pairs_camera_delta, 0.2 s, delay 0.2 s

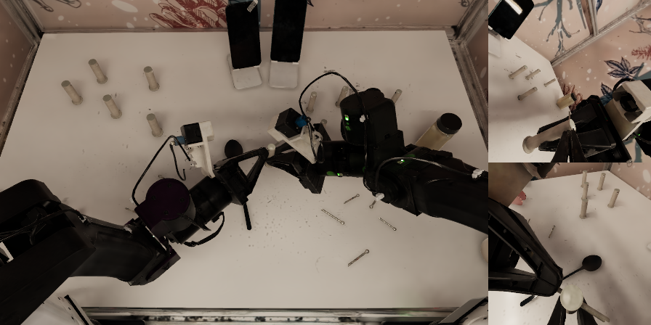R 54 -8 628, -81 -2 58, 32 -85 42, 13. L 28 -13 594, 74 -61 28, 34 -2 -94, 2. Camera 700, -1 -44 -90

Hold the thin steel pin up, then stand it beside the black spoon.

R: grip=-13 | L: position x=+0 y=+0 z=-1 rotation rx=+0.1 ry=+0.0 rz=+0.1 grip=+23
